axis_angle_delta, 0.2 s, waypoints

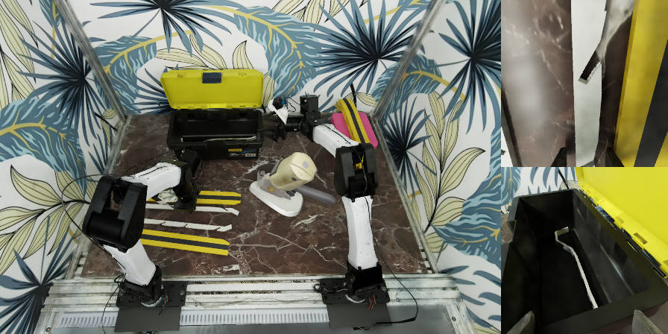R 558 -48 141, 26 92 -29, 96 -28 -4, 76. L 281 218 17, 1 -1 -100, 100 -8 1, 28. Camera -140 24 891, 56 -2 -83, -2 -100 1

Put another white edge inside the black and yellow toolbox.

right position: 0.0 -0.2 -1.3; rotation: -0.67 0.62 -0.41 2.4; gripper: 7.6
left position: 0.0 0.0 -0.5; rotation: 0.26 -0.96 0.08 1.0; gripper: 2.7
